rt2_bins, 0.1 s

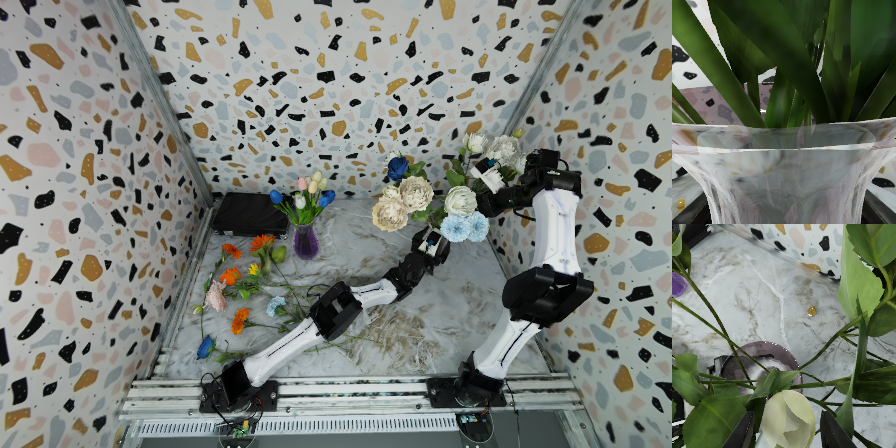R 426 -351 310, 53 45 -72, 59 -81 -7, 39. L 433 -303 150, 76 -62 22, -63 -78 -1, 74. Camera -130 61 881, 64 -2 -76, -2 -100 1

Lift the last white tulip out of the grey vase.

0 128 128 128 128 128 128 149 128 128 128 128 128 128 63
